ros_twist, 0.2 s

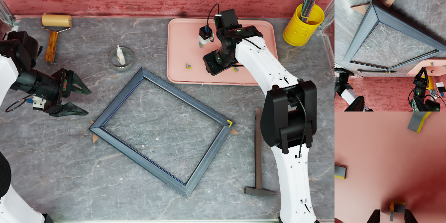R 531 -149 23, 26 15 -95, 50 -87 0, 24. L 340 222 151, -1 -66 -75, 100 0 -1, 54. Camera 15 13 836, 40 -1 -92, 0 -100 1

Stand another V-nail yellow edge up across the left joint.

right_twist: {linear: {x: 0.000, y: 0.000, z: -0.009}, angular: {x: 0.00, y: 0.02, z: 0.00}}
right_gripper: {position: 0.025}
left_twist: {linear: {x: 0.000, y: 0.000, z: 0.000}, angular: {x: 0.00, y: 0.00, z: 0.00}}
left_gripper: {position: 0.054}
